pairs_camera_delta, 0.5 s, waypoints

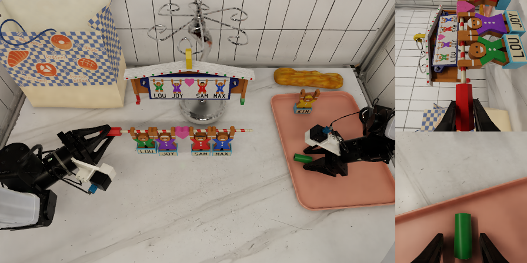R 302 75 787, -70 24 67, 24 -80 55, 46. L -210 4 669, 74 -56 38, 3 59 81, 20. Camera 714, 1 -56 -83

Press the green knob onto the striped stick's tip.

R: position x=-1 y=-2 z=+2 rotation rx=+0.5 ry=+0.2 rz=-0.1 grip=-1 | L: position x=+0 y=+0 z=+0 rotation rx=+0.1 ry=+0.0 rz=+0.0 grip=-20
